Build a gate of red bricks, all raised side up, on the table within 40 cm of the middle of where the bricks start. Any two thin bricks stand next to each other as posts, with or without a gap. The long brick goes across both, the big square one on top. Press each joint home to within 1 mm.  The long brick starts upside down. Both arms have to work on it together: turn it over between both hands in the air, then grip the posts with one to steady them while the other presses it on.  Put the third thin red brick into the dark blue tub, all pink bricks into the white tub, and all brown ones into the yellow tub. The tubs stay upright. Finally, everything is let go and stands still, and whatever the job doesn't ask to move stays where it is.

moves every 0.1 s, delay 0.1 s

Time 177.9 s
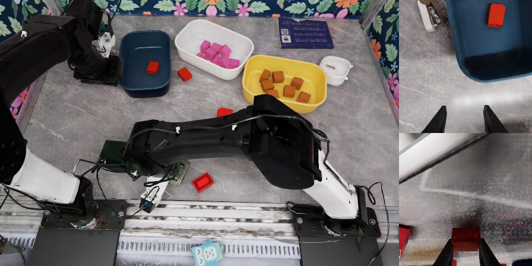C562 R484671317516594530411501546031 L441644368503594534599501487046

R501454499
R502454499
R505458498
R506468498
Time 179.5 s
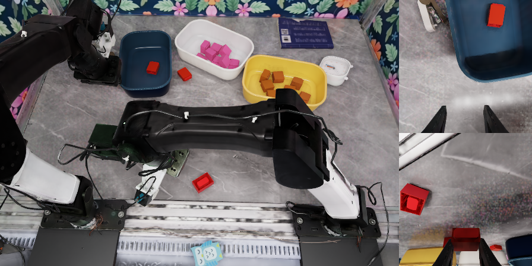C562 R484655317516594531411500546031 L441644368503594534599501487046

R500503499
R500503499
R500503499
R500503499
R500503500
R500503500
R500503499
R500503499
R500503500
R500502500
R501502500
R500502500
R499502502501504504490
R498502503501507508490
R496501505501511513490
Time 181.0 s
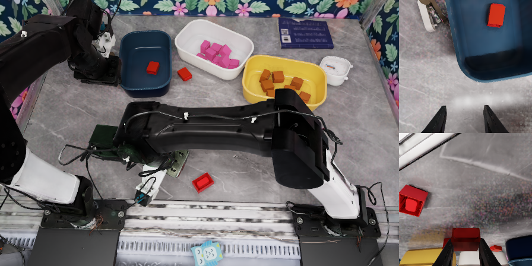C562 R485657317516594531411501546031 L441644368503594534599501487046

R492493507502515519490
R487488509502518524490 L508501502499496502505
R485487510502520527490 L516501505499492504505
R483490510501520528490 L527503509499486508500
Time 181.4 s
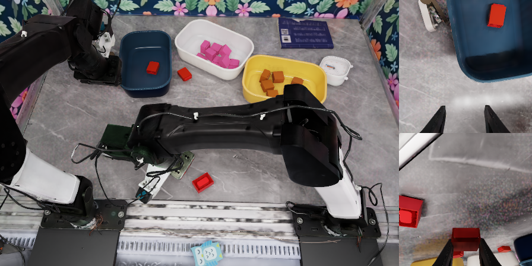C562 R486659318509595531417490556031 L441644368502594534599502489050

R482491510500521529490 L534504512499481511500
R480491510499521530490 L533506513501477514500
R478490510499521531490 L530506512504474516500
R478488510499521531490 L527505512508473516500
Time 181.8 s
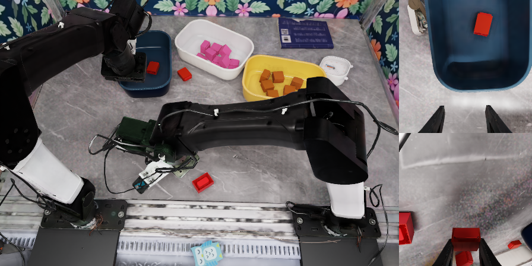C562 R486660321494595532435472570031 L457645372488593535599512502051

R477487511498521532490 L526504512511473516500
R476486511498521532490 L524503512515474516500
R476486512497520533490 L524502512517475516500
R475484512497520533490 L523502511520478515500
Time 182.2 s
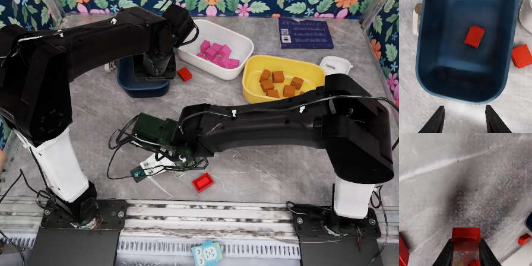C562 R485661323481592534453462580031 L469647375472587541595521521051

R475483513496520534490 L523501512522480514500
R474481513496519535490 L522501511524483513500
R474480513495519535490 L523499512525485512500
R473479513495518536490 L523499511527487510500
